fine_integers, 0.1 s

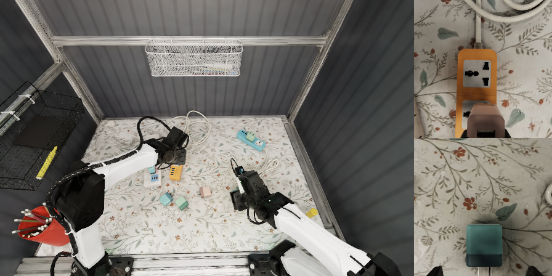R 236 -199 74, 51 17 -84, 32 -95 0, 67. L 409 69 91, 49 -5 -87, -12 -99 -1, 25. Camera -52 -61 793, 63 -1 -77, -2 -100 0
23615,-19926,7433,-28936,-4813,-8438,6740,40925,6864,9101,30093,-1820,7914,2545

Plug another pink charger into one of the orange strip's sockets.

24469,-19673,3728,-28949,-4852,-8401,6836,40919,6869,8876,30009,-1821,8019,1008
